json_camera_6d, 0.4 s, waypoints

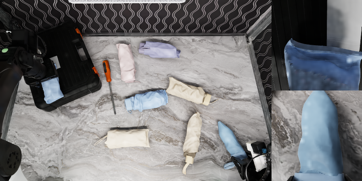R 397 252 659, -25 -28 93, 95 -27 17, 53. L -351 -57 697, -11 12 99, 92 -35 15, 54. Camera 754, 0 -32 -95
{"right": {"position": [0.397, 0.252, 0.659], "rotation": [-0.199, -0.923, -0.330, 0.948, -0.267, 0.175], "gripper": 0.053}, "left": {"position": [-0.351, -0.057, 0.697], "rotation": [-0.365, -0.928, 0.069, 0.924, -0.353, 0.146], "gripper": 0.054}}

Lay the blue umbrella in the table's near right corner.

{"right": {"position": [0.370, 0.263, 0.660], "rotation": [-0.122, -0.936, -0.329, 0.930, -0.224, 0.292], "gripper": 0.013}, "left": {"position": [-0.352, -0.060, 0.703], "rotation": [-0.377, -0.924, 0.066, 0.921, -0.367, 0.127], "gripper": 0.015}}
